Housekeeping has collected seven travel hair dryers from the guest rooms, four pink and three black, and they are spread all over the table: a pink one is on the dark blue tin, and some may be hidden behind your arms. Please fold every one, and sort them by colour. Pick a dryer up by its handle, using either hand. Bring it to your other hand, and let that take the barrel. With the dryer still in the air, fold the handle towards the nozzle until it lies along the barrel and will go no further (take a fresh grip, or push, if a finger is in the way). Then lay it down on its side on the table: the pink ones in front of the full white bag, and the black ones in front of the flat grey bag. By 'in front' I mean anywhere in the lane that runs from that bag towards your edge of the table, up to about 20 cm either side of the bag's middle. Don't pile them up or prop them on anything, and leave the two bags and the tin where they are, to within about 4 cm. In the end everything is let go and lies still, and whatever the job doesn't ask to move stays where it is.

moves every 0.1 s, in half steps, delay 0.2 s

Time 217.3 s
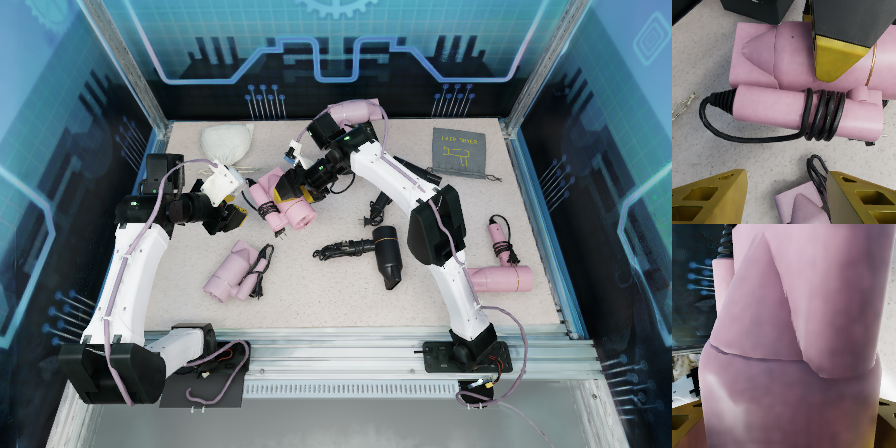C560 R470694375423557473545580541065 L445681365548573549564509424044

R498506499 L492524477487498506500
L496510488495498502500
L499504493
hold
hold
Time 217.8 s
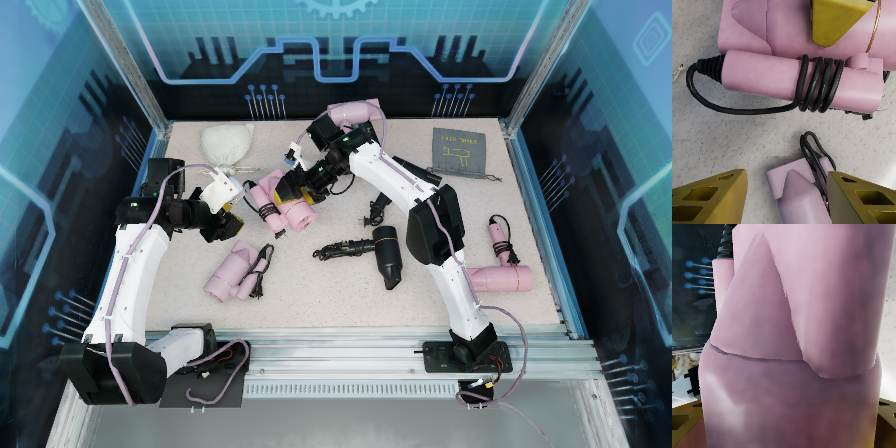C560 R470695375423558472546580540065 L443685361544578544565506424044

L501498503
L501498503
L501498503
L501498503
L501498503
L501498503
L501498503
L501498503
R484514519500510494490 L504488500492496488540
R467530540500518485490 L508478497483490478540
R464538546500520483490 L510474496482490475529
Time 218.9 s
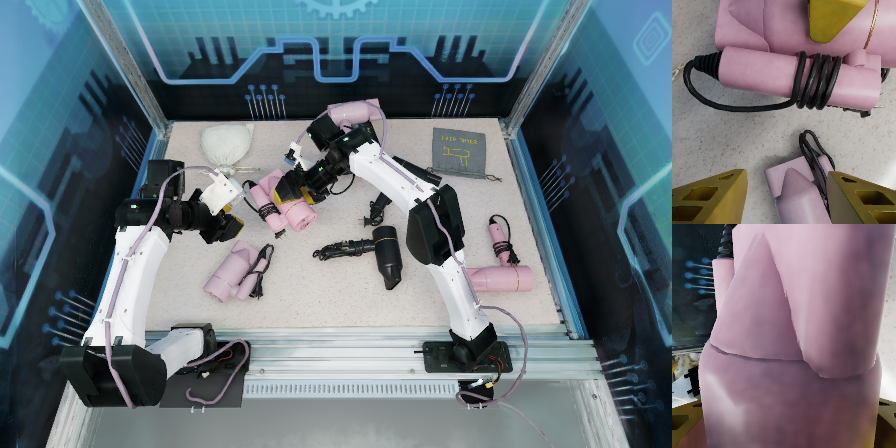C560 R470695375423558472545580540065 L443685361544578545566506425063

R461558549498526478490 L519470497477490471510
R464570548495532474490 L522470494474490468505
R466562547497532475490 L520474493473492470500
R466560547502536475490 L521478496467490469500
R468556547506540474490 L525480497458490470500
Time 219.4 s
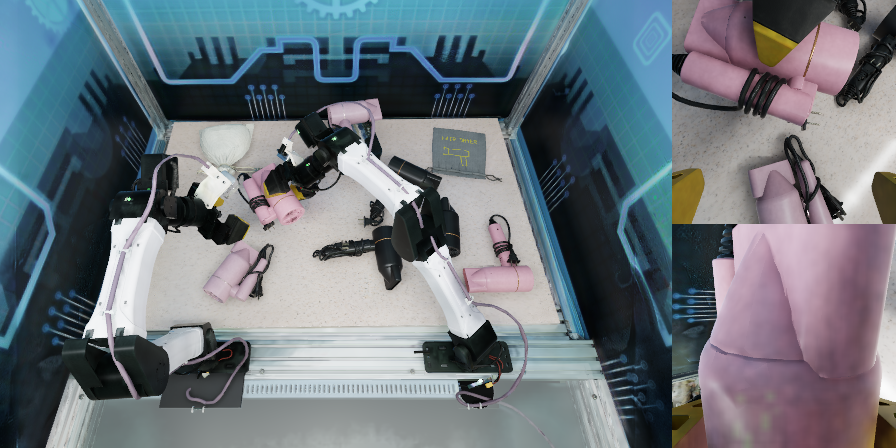C560 R462702384425563481555576533065 L444683361551576540571488431092

R473550541510544474490 L528480500452488470500
R474544539517546474490 L530484501447488470500
R465552540519544480490 L534486501445486469500
R457562543520540482490 L540490501443486471500
R465568544521530491490 L536490497458490477500
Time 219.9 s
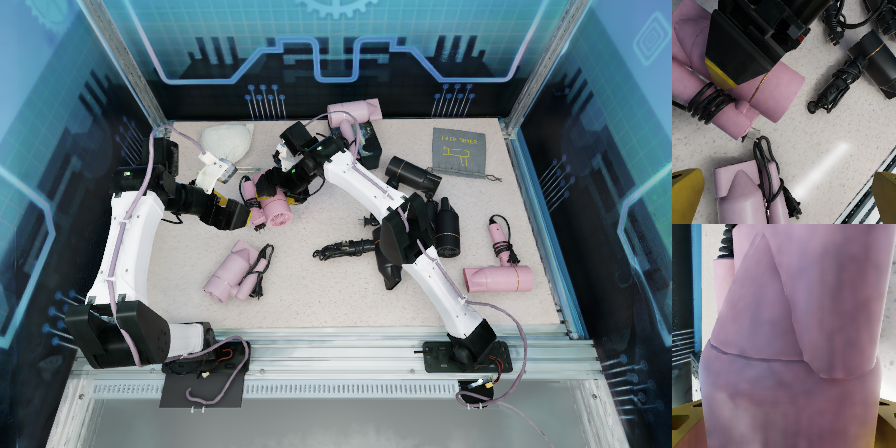C560 R457712387433574494572567520065 L446681363559576525573462443092

R478584545519522495490 L527490491473494483500
R492582542517518496490 L523488486483500489500
R496570542516516498490 L520486489489502491500
R493546540519514501490 L519486490490504492500
R491536539518512503490 L518486492492504493500
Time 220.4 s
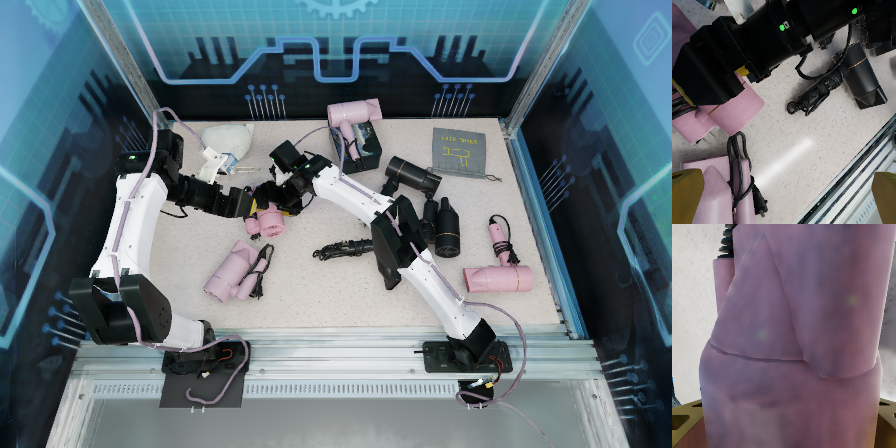C560 R454725387437578500577562515065 L448682364563575519573449455092

R493526538517512500526 L515490495494504493500
R495516535517512500526 L509498495495502496500
R495516533515512500521 L503500497
R501520529512512496500
R506524524511512494500
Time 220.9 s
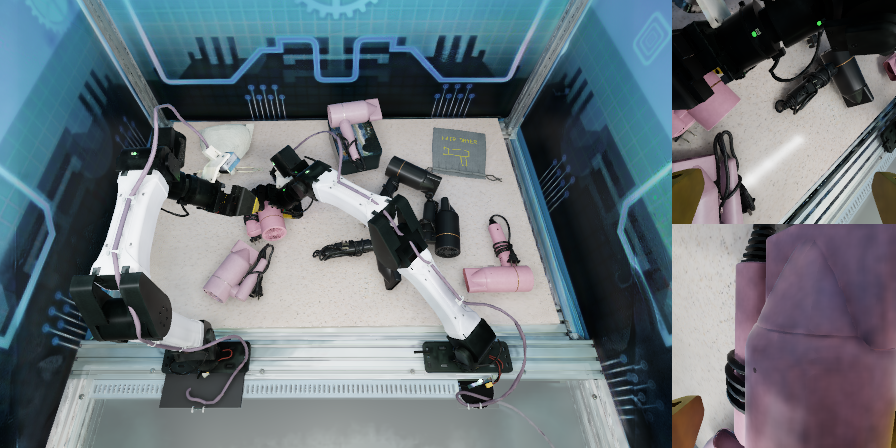C560 R452727389434575503575564517090 L450680363566574515571446455092

R506526522509510493500
R511514520509510493500
R515494517507508492500
R533470509507506494500
R551446503505506493500
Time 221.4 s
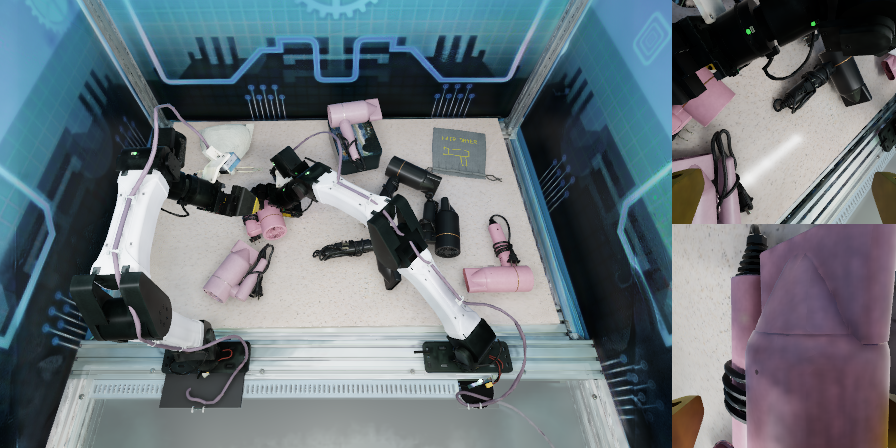C560 R452728391434575506575564517090 L450680363566573515571445455092

R568432519512508492500
R575414543521508491500
R581418556526508489500
R586438558528508483500
R591458554527508476500
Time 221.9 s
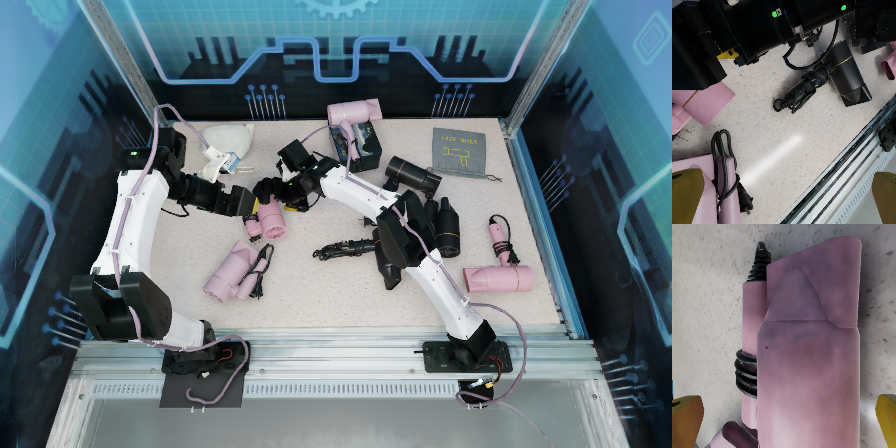C560 R459718395434574512575564519090 L450680363566573515571445455092

R591468547526508474500
R592470550526508472500
R592468554529508471500
R590466555529510471500
R592464556530510469500
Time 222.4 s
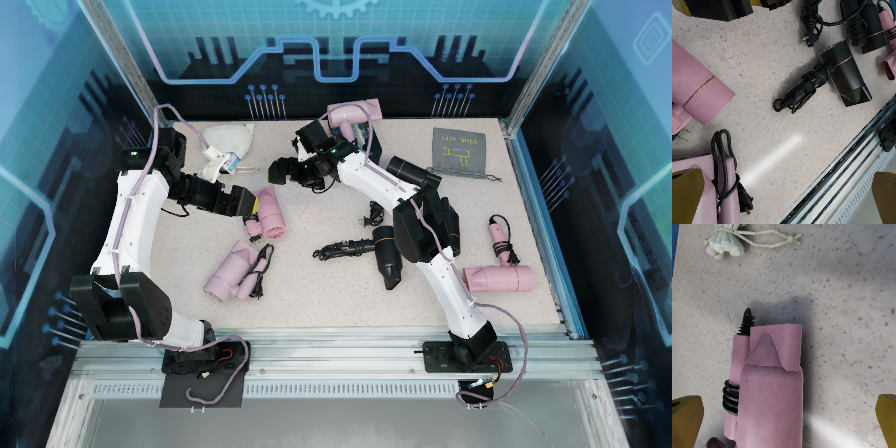C560 R470712407439574528579555526090 L450680363566573515571445455092

R594458555531510467500
R591452554530510469500
R594444555531510467500
R596436556531512467500
R593432553530512469500
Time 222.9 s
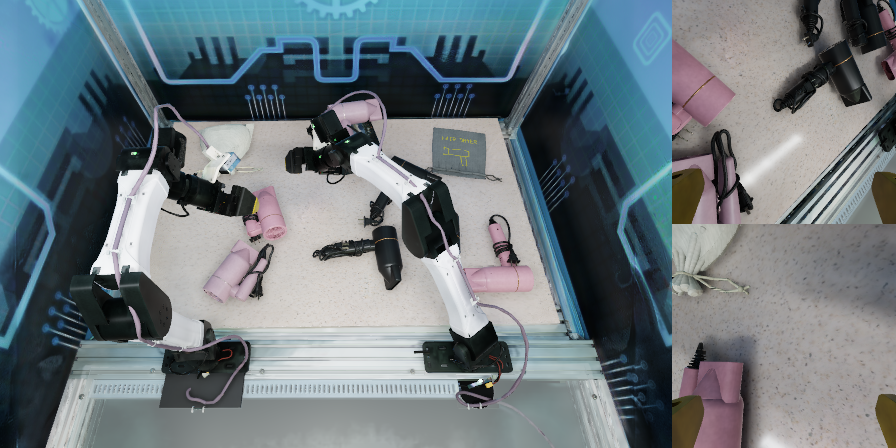C560 R483711418450576542587540530090 L450680363566573515571445455092

R599434548529512466500
R602436545527512466500
R599438542527512466500
R579442528522510472500
R574446521519510475500
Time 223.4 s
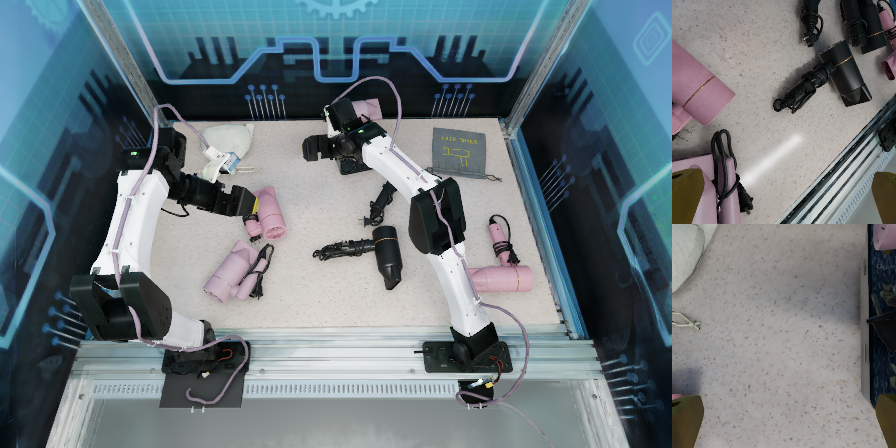C560 R496706429463575555592523530090 L450680363566573515571445455092

R567452516516510476500
R565458515513510477500
R564464513513510477500
R560466511513510479500
R555466507512508481500
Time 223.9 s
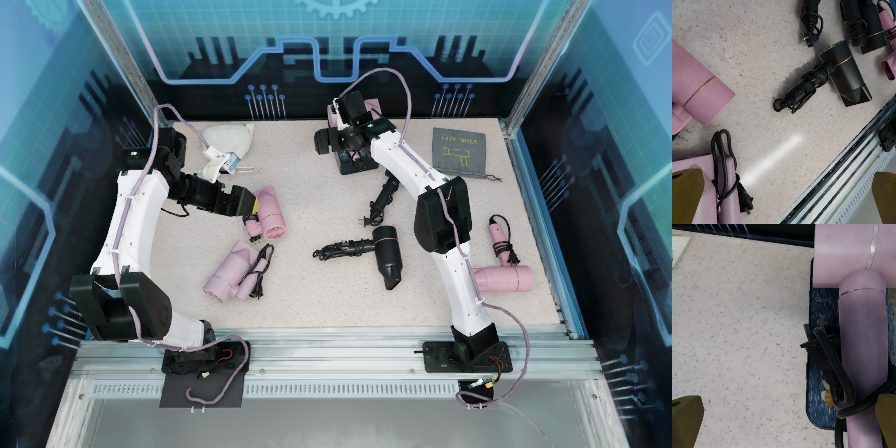C560 R504703433471573561595513529090 L450680363566573515571445455092

R549466507510508485500
R548466509510508485500
R548466510510510485500
R546466508510510485500
R539466505510508487500
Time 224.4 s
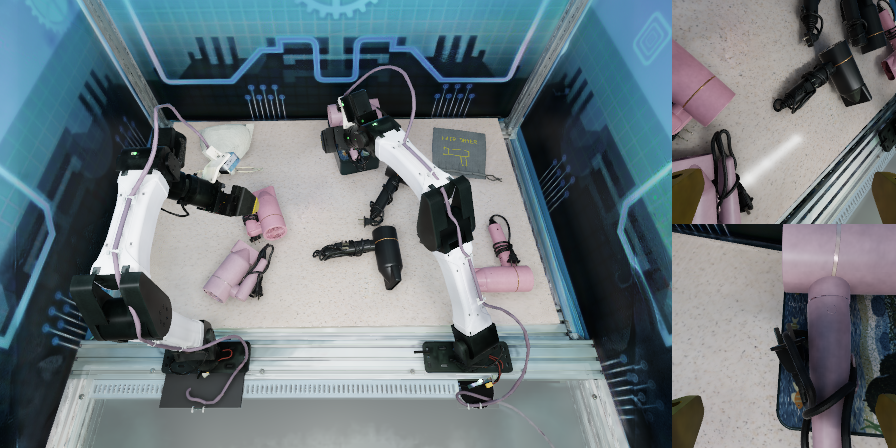C560 R508702434475573564596507528090 L450680363566573515571445455092

R535466503508508490500
R532468502508506490500
R532468500507506492500
R530468499507506492500
R530466499507508492500
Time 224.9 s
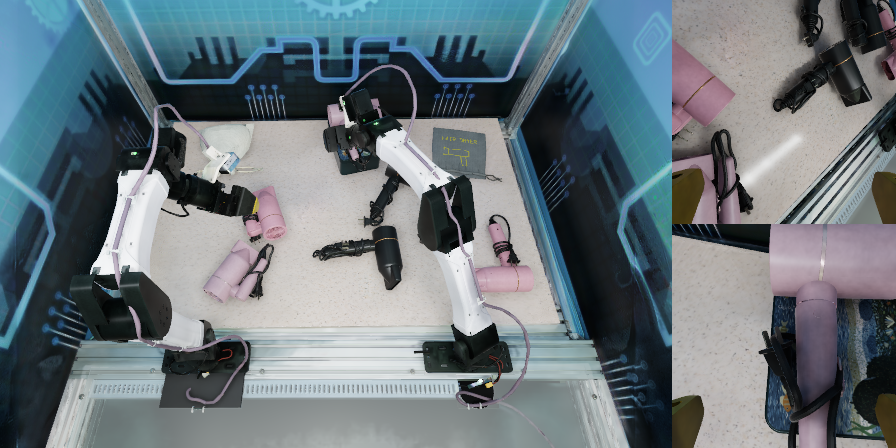C560 R509702435477573565596506528090 L450680363566573515571445455092

R525468502507506492500
R517482500504504495500
R509500499
R503512497
R501516496
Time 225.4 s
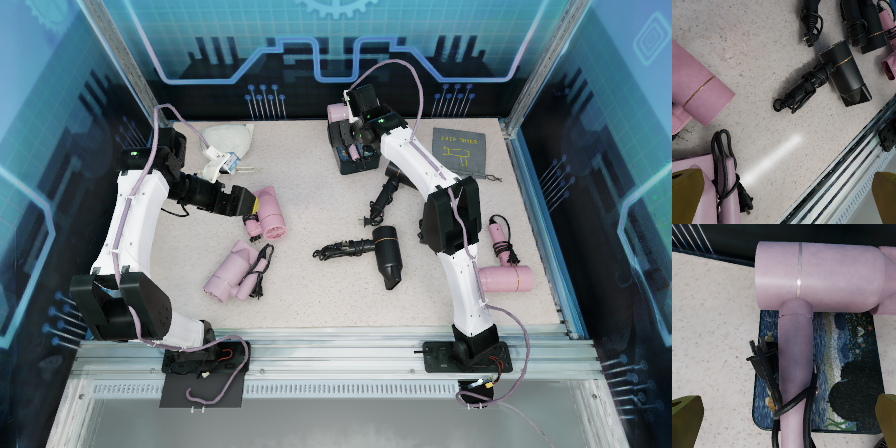C560 R513696436481570569597502526090 L450680363566573515571445455092

R500514496
R499510497
R498506499
R498506499
R498504499
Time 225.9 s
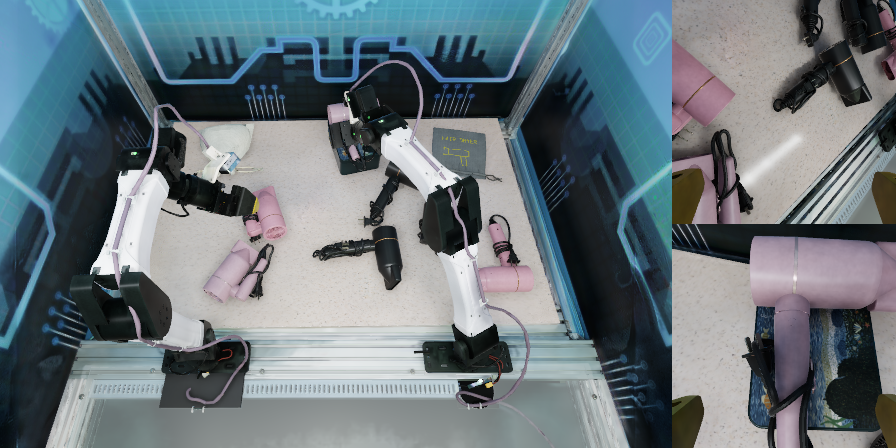C560 R513697435481571568597501525090 L450680363566574515571445455092

R498506499
R498504499
R498504499
R498504499
R498504499
R498504499
R498504499
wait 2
R489526517502504501500
R483548532503508503500
R477564542503510503500
R481564542503510503500
R484552541506510502500
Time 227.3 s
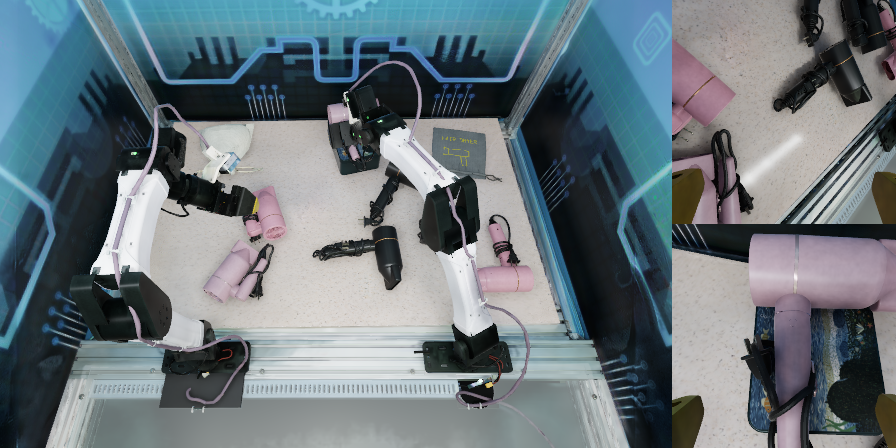C560 R512702437482572567597502524090 L450680363566574515571445455092

R485532537509508504500
R484520539513506505500
R486520535511506504500
R487522532509506504500
R490516526507506503500
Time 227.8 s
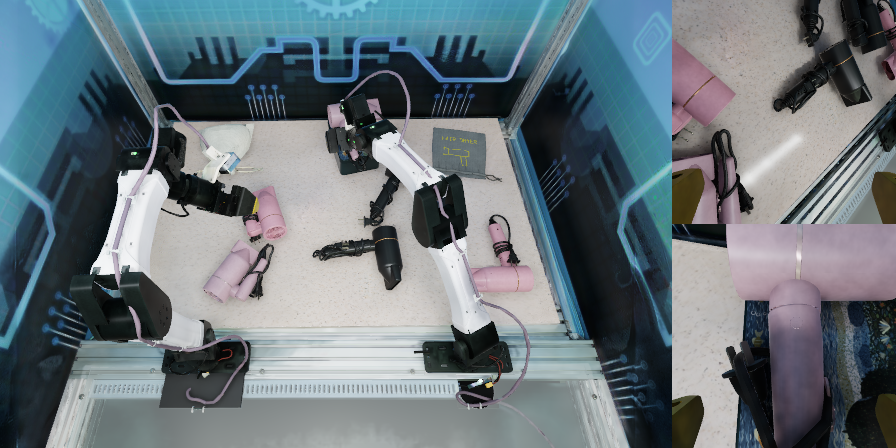C560 R511710441483572567597502522090 L450680363566574515571445455092

R491516522507506503500
R493516523507506503500
R492520525507506503500
R492524525507504503500
R493522523507504503500
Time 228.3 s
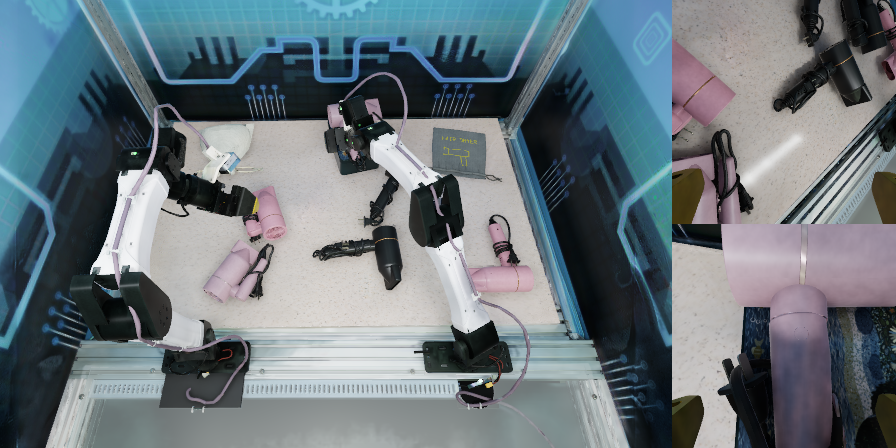C560 R510712443483572568598502522090 L450680363566574515571445455092

R494516519507504503500
R493510517507504503500
R493512517506504502500
R494512515506504502500
R496512516506504502500
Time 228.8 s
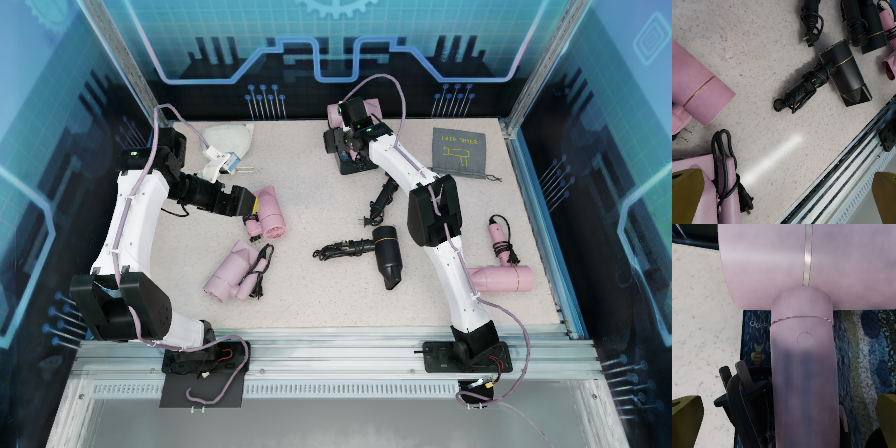C560 R510714444483571568598502522090 L450680363566574515571445455092

R497512512
R499506508
R500504504
hold
hold
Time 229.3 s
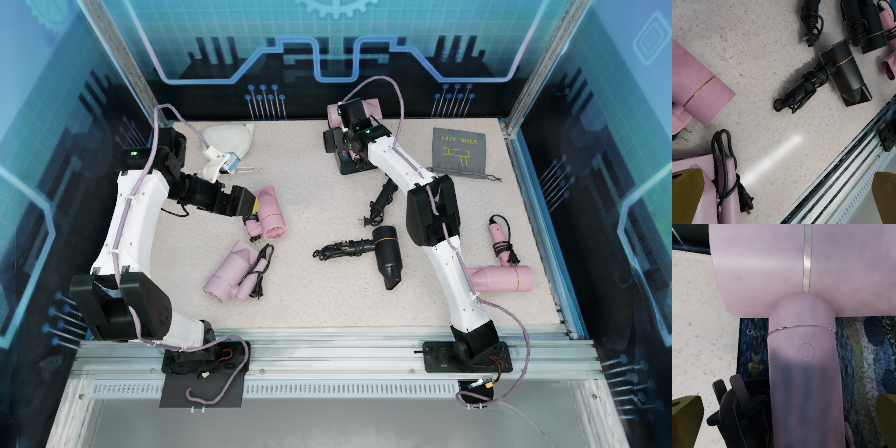C560 R509715446483569570598503520090 L450680363566574515571445455092

R500504496
R500506496
R500506496
R500506496
R500506496
R501506496
R500506496
R500506496496500499460
R501504496498500499460
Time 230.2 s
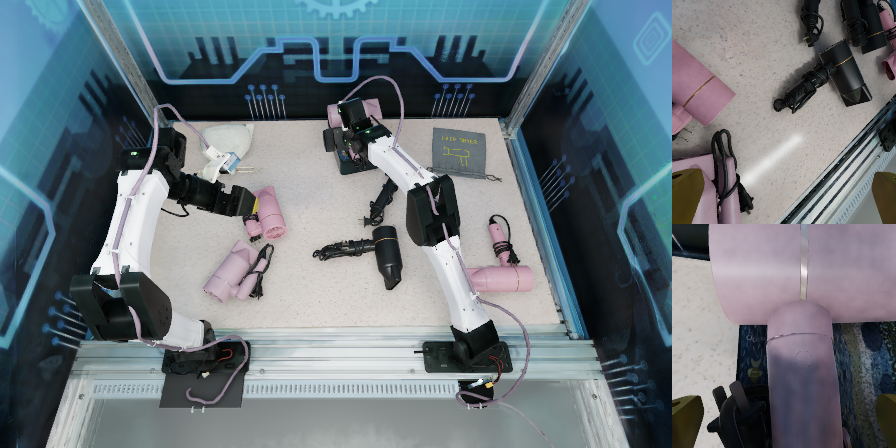C560 R509715447484569571598503520090 L450680363566574515571445455092

R501502498499500497460
R503504499498500499460
R503502499498500499460
R503502499498500499460
R503478499502500501490
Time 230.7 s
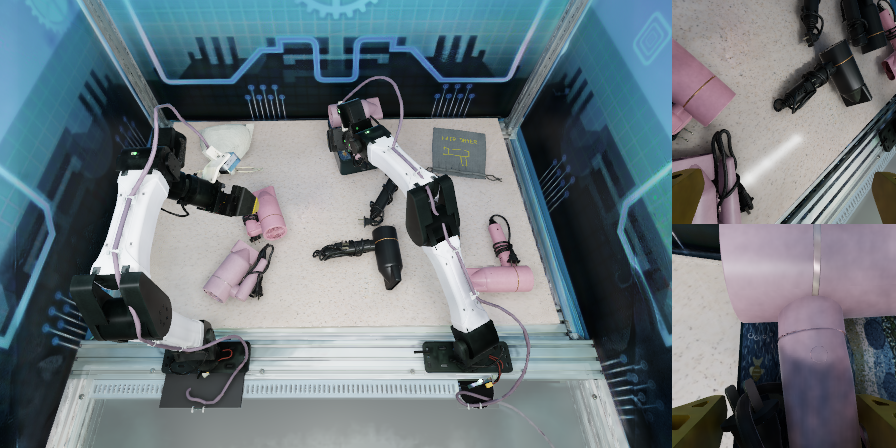C560 R509715446483569571598503520065 L450680363566574515571445455092

R503452499506500502490
R503422499511500504490
R503394497515500506490
R504364495520500510490
R497352471517488507490
R496354473517488507490
R492356482520490508490
R479346472524478510490
R476348480526480510490
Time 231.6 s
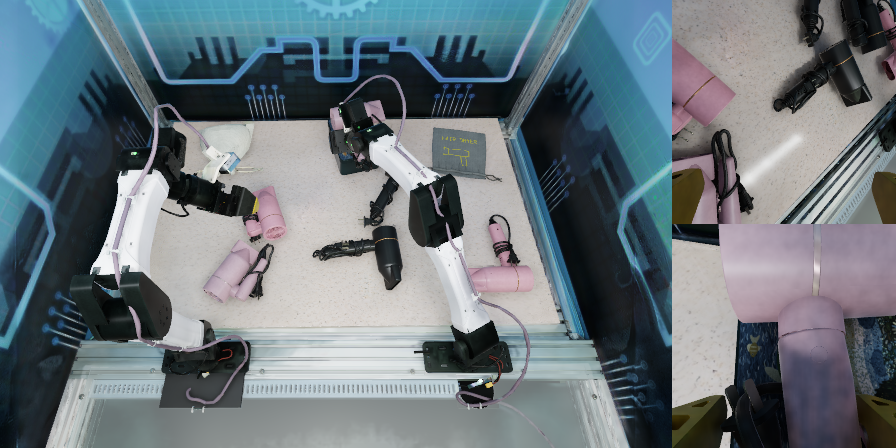C560 R511714442485573567598501521065 L450680363566574515571445455092

R473348487527482513490
R471350503531486515490
R474356507531488515490
R477354510533490515490
R478352513534490518490
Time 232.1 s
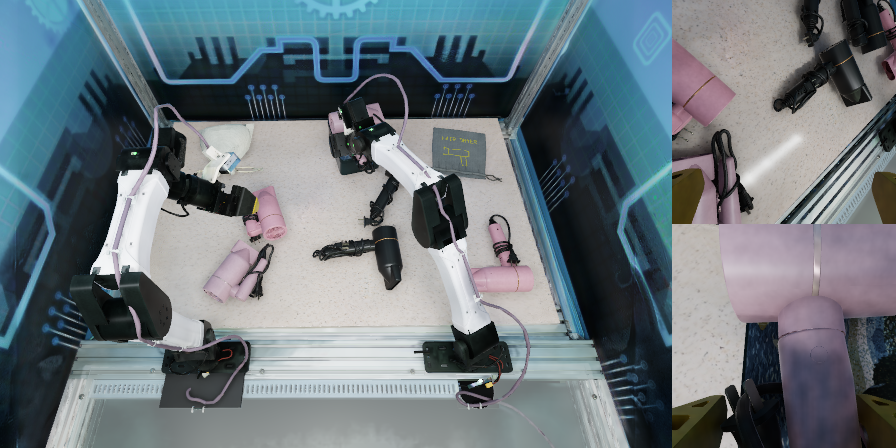C560 R511713438483576563597500525065 L450680363566574515571445455092

R478356513532492517490
R478360500529488514490
R476382473522476509490
R477410445512466503490
R482450449504470500490
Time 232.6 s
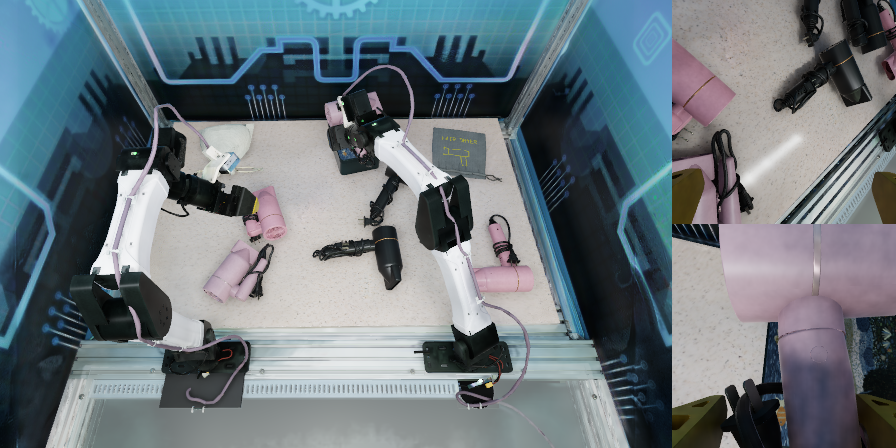C560 R508698437476569568595501532065 L450680363566574515571445455092

R482480439499466497490
R484504427493460495490
R490512440491468494490
R485502436494466498490
R484494427498462499490
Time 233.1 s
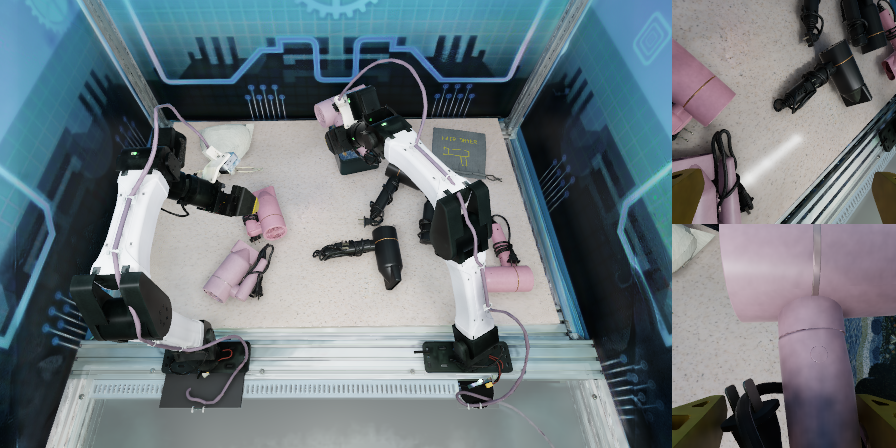C560 R506693424465571561586500551065 L450680363566574515571445455092

R488494428498466499490
R480492425501464503490
R477494422502462505490
R479502418501464507490
R477502418504462510490
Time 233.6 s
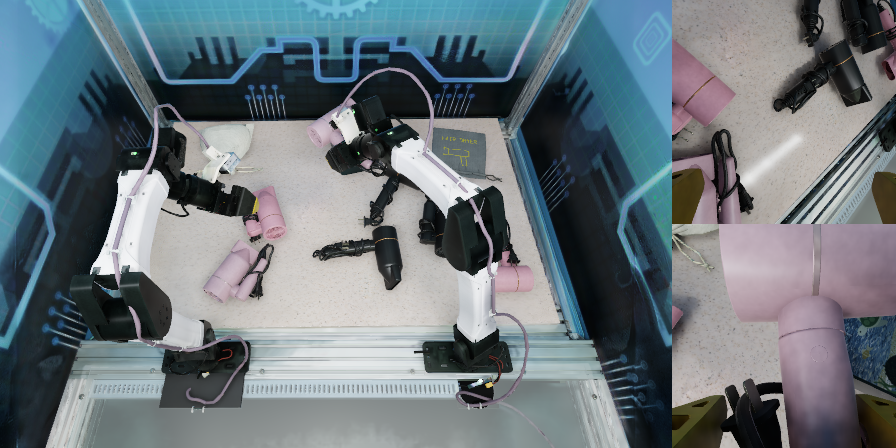C560 R506693410456574551575499567065 L450680363566574515571445455092

R476500419507462514490
R475498417509462514490
R477496418509460514490 L518498525491496494500
R478496416509460516490 L535494546486494488500
R480496416507460516490 L547492564479492483500
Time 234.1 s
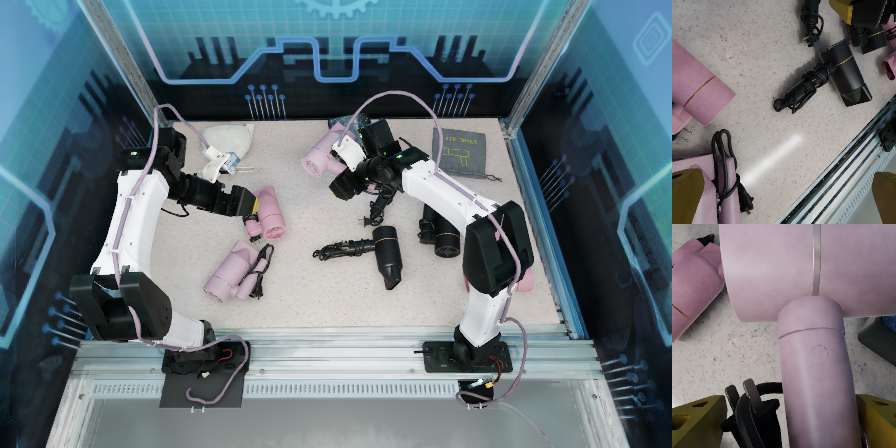C560 R505697392446574540559500581065 L451680363566574515571445456092

R483500413505460515490 L554496569476490480500
R486502412505460515490 L556498565477488478500
R488504418502460516490 L554498558478488478500
R487504435501468513490 L543496543482490480500
R483500461501478513490 L539496537486492481500
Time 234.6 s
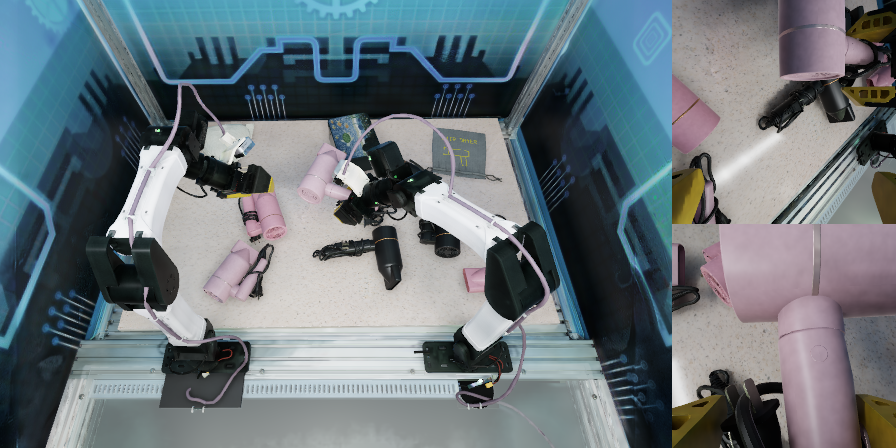C560 R506698375436571530541499591065 L460682375571570507568434469092

R482498480500484511490 L539498533488494482500
R483498489498488510490 L538500528490496483500
R484498491498490510490 L534502527491498484500
R486500492496492509490 L530500523494498487500
R486500492496492511490 L525498523496498488500
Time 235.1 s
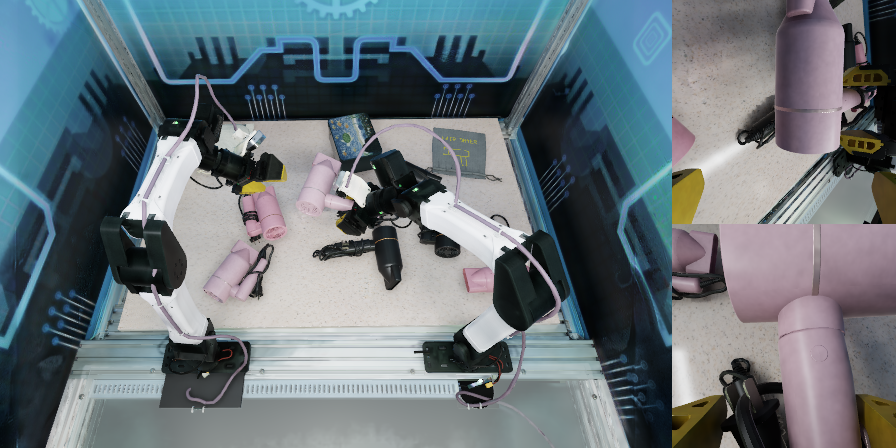C560 R505698372433569526535498594065 L466683380575566503565427478092

R489502491496494509490 L524496520496498488500
R492504493496496505490 L524498520496498488500
R498508495 L524500520496498488500
R501506498 L521498517497500490500
R500506500 L516496515499500491500
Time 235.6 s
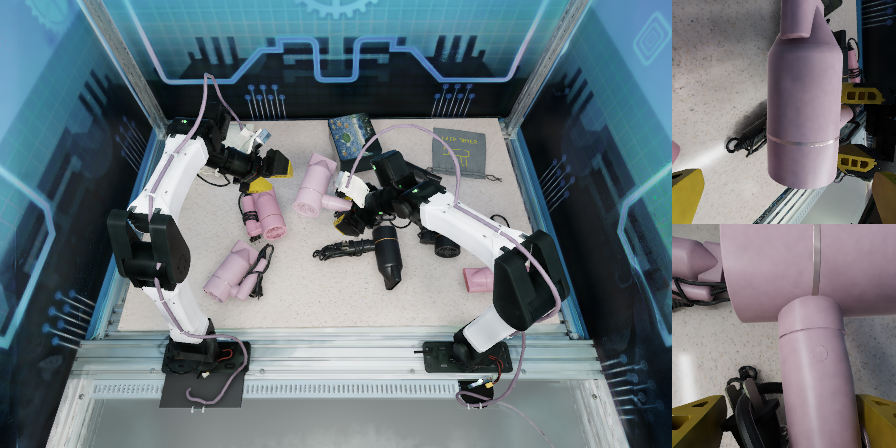C560 R503697371429566524532500595065 L469684382577564502563425482092

R502506501 L513496512501500492500
R502506501 L510496508501502492500
R502506501 L510496508501502492500
R502506501 L509496506501502492500
R502506501 L506498507502502494500
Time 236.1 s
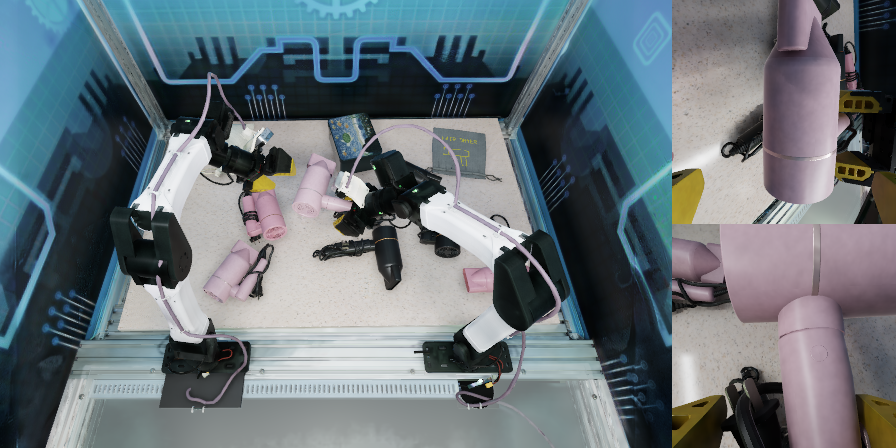C560 R503697370429566523532500595065 L470684383578563502562423483092

R502506501 L505498504
R502506501 L503500503
R502506501
R502506501
R502506501
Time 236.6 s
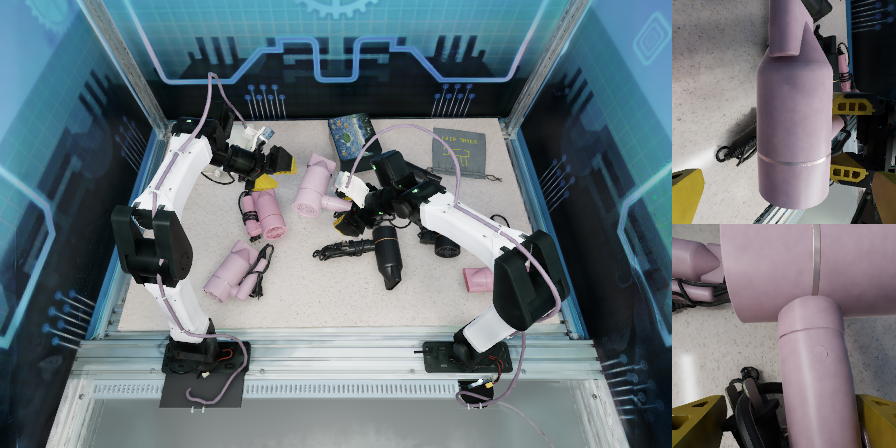C560 R503697370429566523532500595065 L471684384580561502560422482092

R502506501
R502506501
R502504501 L525514502497500501500
R501504503 L550528505496502500500
R501504503 L553534506
L547544506495498502500
L536548508494494504500
L531548508494494504500
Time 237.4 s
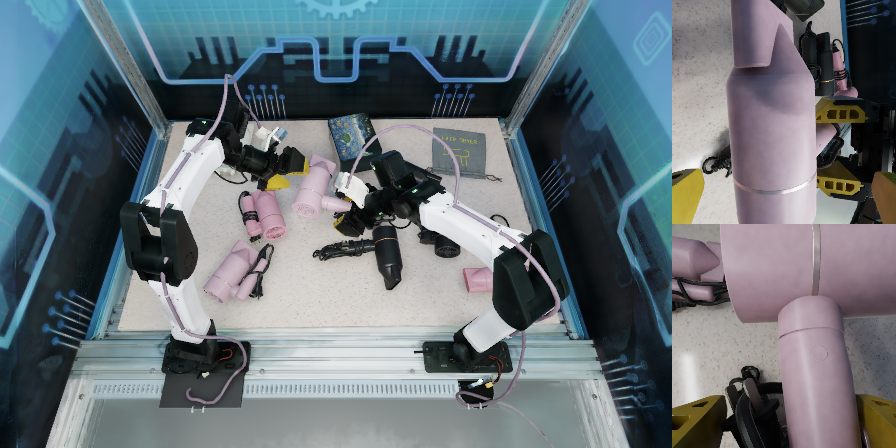C560 R503698370429567523532501595065 L480686385581559500558421479092

L525542508496494505500
L517542507495494507500
L510540506495494507500
L512540503495494507500
L513538501496496505500
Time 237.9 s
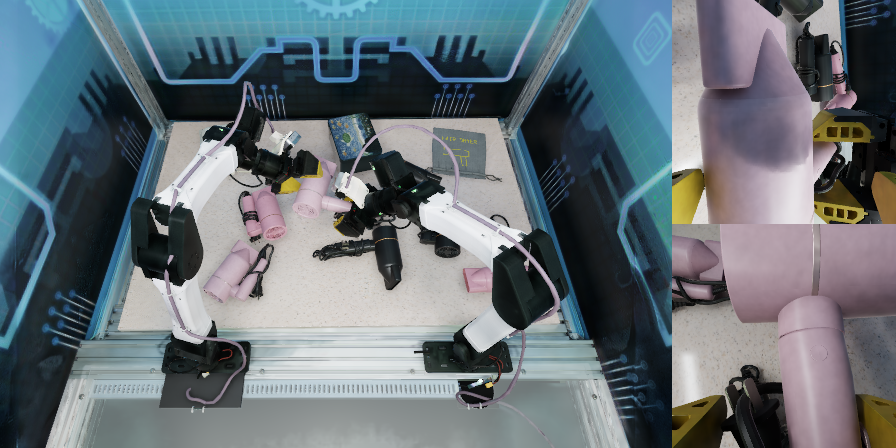C560 R503698371429567523532501595065 L486689386581559500557420481092

L509534499498496506500
R498496499 L510532497498498506500
R498496499 L512534498496498505500
R498496499 L510532497496498505500
R498496499 L508530497496498505500
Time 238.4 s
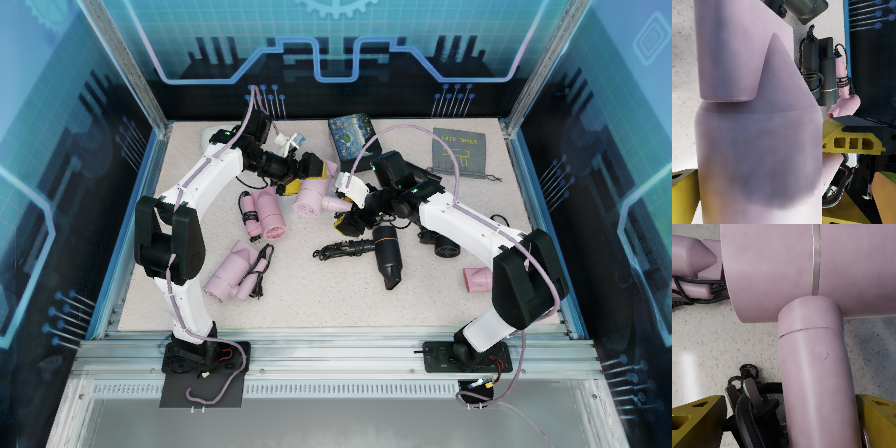C560 R504698371430567523533501594065 L489692386581559500558421481092

R498496499 L502526494
R498496499 L500524496
R498496499 L498522495
R498496499 L498522495
R498496499 L498522495
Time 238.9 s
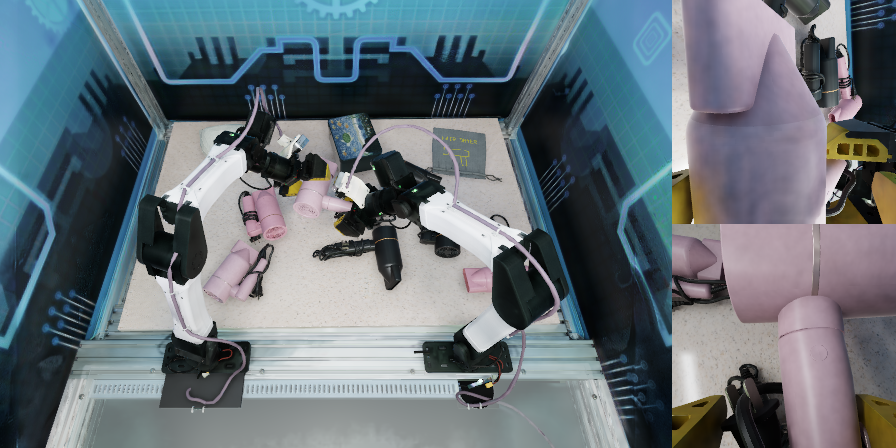C560 R504698371430567523533501594065 L490693386580560500559421482092

R498496499 L495518496
R498496499 L494512500
R498496499 L494506504
R498496499 L494504504
R498496499 L495502502
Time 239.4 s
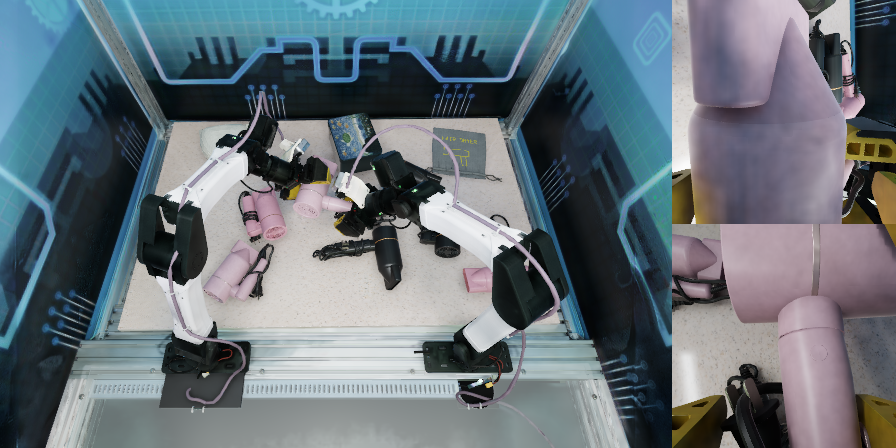C560 R504698371430567523533501595065 L490695385580560499559421483092

R498496499 L497500503
hold
hold
hold
L498498499500500500460
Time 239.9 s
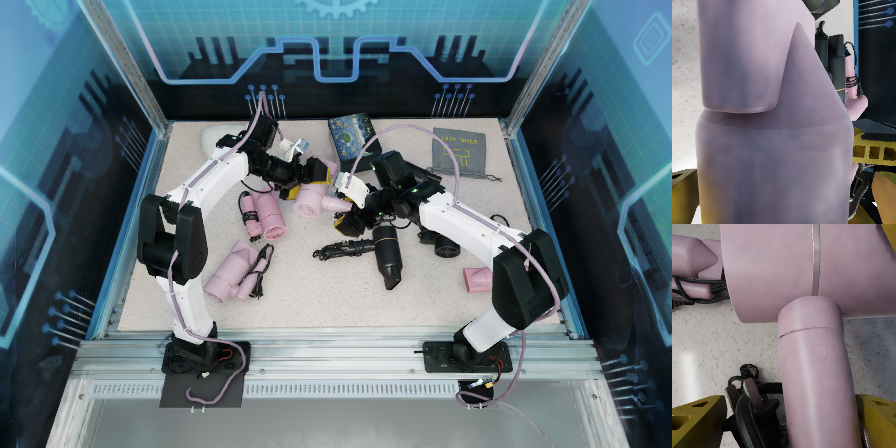C560 R504698371430567523532501595065 L490696385579561500560422483092

L500498500500500500460
L500498500500500500460
L503494497500502496460
L503494497500502496460
L503494497500502496460
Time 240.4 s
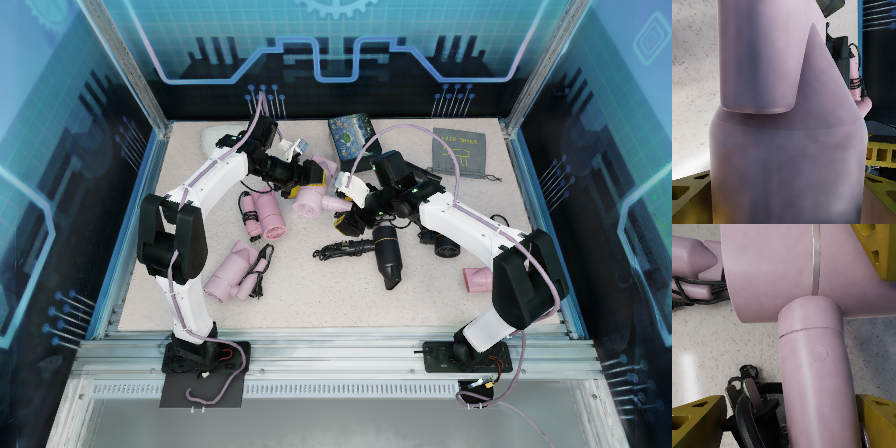C560 R504698371429567523532501595065 L489696386578562500561423483066

L503494497
L503494497
R500500500500500500528 L503494497
R498500499500500500528 L503494497
R500500500500500500523 L503494497
R509518493493502495500 L503492497
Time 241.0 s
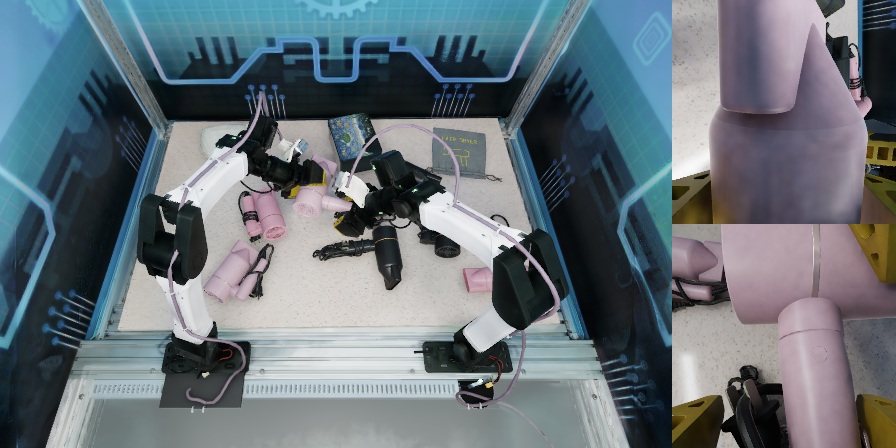C560 R502695372427564524531499595091 L489697386578562500561423484066

R515528489490504492500 L503490497
R515528489490504492500 L503492497
R525504486490504492500 L503492499
R535482482489504489500 L503494499
R542458480491504490500 L502494501
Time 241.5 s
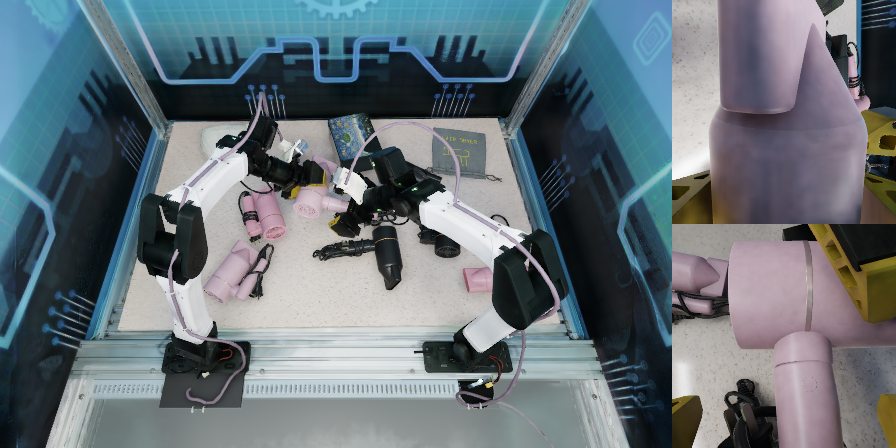C560 R502694372427564524531499595091 L490696385579561499560422484066

R543436483495502491500 L502496501
R543432468492504488500 L499496502
R539446451487502484500 L499496502
R536464441484502481500 L499496502
R532488453486504481500
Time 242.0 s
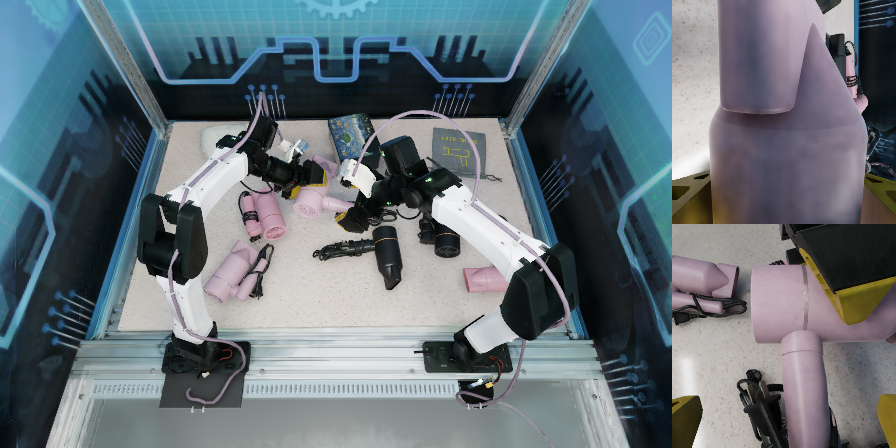C560 R507681368428565524531499595091 L490696385579561499560422484066

R525514454487504480460
R523528460489506480460
R519532463490506481460
R520534467491508484460
R522538472490510483460
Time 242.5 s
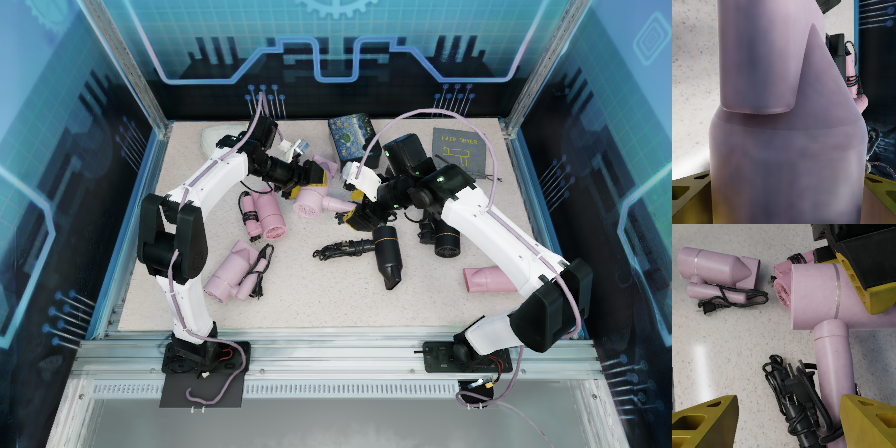C560 R508677360431570521529500596041 L490696385579561499560422483066

R522540477489510485478
R521538480489510485500
R519538480489510485500
R520536478489510485500
R520534482491510486500
